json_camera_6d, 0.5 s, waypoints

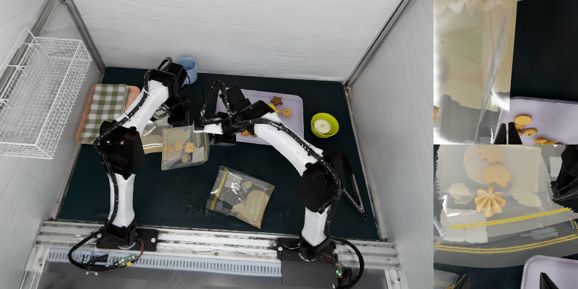R -14 -31 912, -56 25 79, -5 -96 27, 54. L -115 -81 984, 24 45 86, -1 -88 47, 2. Camera 961, 2 -47 -88
{"right": {"position": [-0.014, -0.031, 0.912], "rotation": [-0.828, -0.114, -0.550, -0.045, -0.963, 0.267], "gripper": 0.054}, "left": {"position": [-0.115, -0.081, 0.984], "rotation": [-0.970, 0.124, 0.209, -0.013, -0.884, 0.468], "gripper": 0.002}}

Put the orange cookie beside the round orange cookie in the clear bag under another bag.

{"right": {"position": [0.034, -0.086, 0.905], "rotation": [-0.807, -0.270, -0.525, 0.147, -0.953, 0.265], "gripper": 0.055}, "left": {"position": [-0.133, -0.088, 0.956], "rotation": [-0.908, 0.213, 0.360, -0.062, -0.920, 0.387], "gripper": 0.000}}
